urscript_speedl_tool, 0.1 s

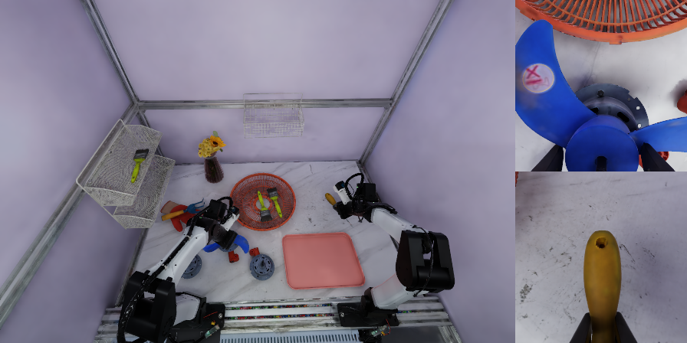R 361 827 514, -27 78 56, 90 1 43, 20. L -128 824 368, 18 94 28, 84 0 -55, 62. Camera 906, 0 75 66, 100 0 0

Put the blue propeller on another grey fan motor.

speedl(in_tool([0.000, 0.000, 0.000, 0.00, 0.00, 0.00]), a=5) # right
rq_move(255) # right
speedl(in_tool([0.019, 0.003, -0.072, 0.00, 0.00, 0.00]), a=5) # left
rq_move(88) # left
